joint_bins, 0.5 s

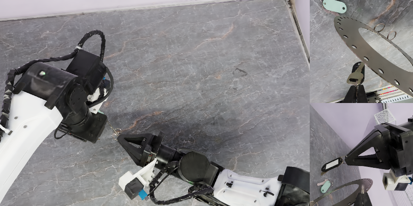R joints 56 102 29 74 -4 -63, 241 70 165, 50 87 2, 37 -24 90, 2. L joints -29 103 93 -85 0 -1, 270 155 155, -9 5 -100, -48 -88 0, 2. Camera 127 3 741, 33 -3 -94, -11 -99 0

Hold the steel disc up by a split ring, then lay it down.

128 127 120 142 129 195 0 142 126 90 164 127 141 0
